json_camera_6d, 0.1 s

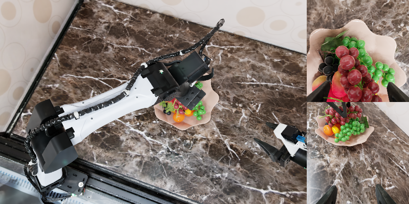R 336 95 595, -58 -44 68, 65 -75 8, 58. L 114 -40 655, 40 2 91, 69 66 -31, 82. Camera 748, 0 -28 -96
{"right": {"position": [0.336, 0.095, 0.595], "rotation": [-0.479, -0.494, -0.726, 0.655, -0.752, 0.079], "gripper": 0.058}, "left": {"position": [0.114, -0.040, 0.655], "rotation": [0.606, -0.754, -0.254, 0.686, 0.657, -0.313], "gripper": 0.082}}

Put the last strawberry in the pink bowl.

{"right": {"position": [0.336, 0.095, 0.595], "rotation": [-0.477, -0.493, -0.727, 0.655, -0.752, 0.080], "gripper": 0.057}, "left": {"position": [0.086, -0.053, 0.618], "rotation": [0.712, -0.637, -0.297, 0.554, 0.768, -0.321], "gripper": 0.082}}
